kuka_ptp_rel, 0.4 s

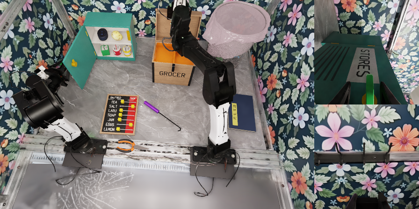R joints 27 119 104 26 30 -5, 593 -98 376, 99 -6 14, -6 -100 1, 26. L joints 43 87 22 66 55 -94, 340 432 187, 98 -21 -2, 3 4 100, 41. Camera -197 -49 878, 46 3 -89, 7 -100 0

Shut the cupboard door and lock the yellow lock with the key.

R: GRIP(22.6)
L: PTP_REL {A1 -0.04, A2 -0.32, A3 0.09, A4 -0.73, A5 -0.05, A6 0.17}
L: GRIP(41.9)
